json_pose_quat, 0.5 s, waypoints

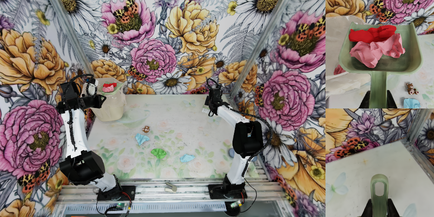R 542 -314 166, 76 -33 -56, -39 -92 1, 18. L 409 381 333, 78 -28 -55, -26 -96 12, 19. Camera -125 56 884, 64 -1 -77, -1 -100 0
{"right": {"position": [0.542, -0.314, 0.166], "rotation": [0.098, 0.867, -0.173, 0.457], "gripper": 0.018}, "left": {"position": [0.409, 0.381, 0.333], "rotation": [0.115, 0.876, -0.090, 0.459], "gripper": 0.019}}

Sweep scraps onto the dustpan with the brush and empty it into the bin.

{"right": {"gripper": 0.000}, "left": {"position": [0.427, 0.455, 0.347], "rotation": [-0.006, 0.892, 0.006, 0.451], "gripper": 0.000}}
